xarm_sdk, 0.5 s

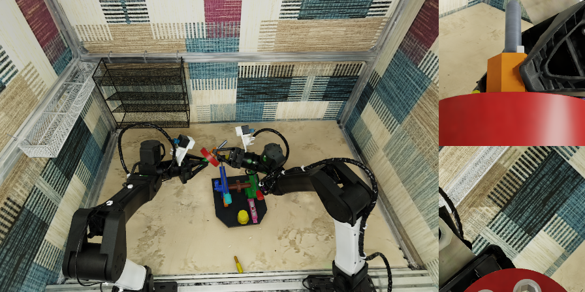R 379 66 233, 26 95 16, 65 -5 -76, 27. L 352 117 211, 36 -90 -24, -88 -41 23, 22. Camera -147 70 872, 65 -2 -76, -4 -100 -1
right.set_servo_cartesian([378.7, 66.3, 233.1, -78.2, -39.1, -22.9])
right.set_gripper_position(245)
left.set_servo_cartesian([352.3, 116.5, 210.6, 136.3, -70.9, -22.8])
left.set_gripper_position(196)

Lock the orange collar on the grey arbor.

right.set_servo_cartesian([375.9, 68.5, 232.4, -86.4, -34.3, -21.7])
right.set_gripper_position(151)
left.set_servo_cartesian([351.7, 116.1, 212.3, 158.4, -74.4, -39.7])
left.set_gripper_position(81)
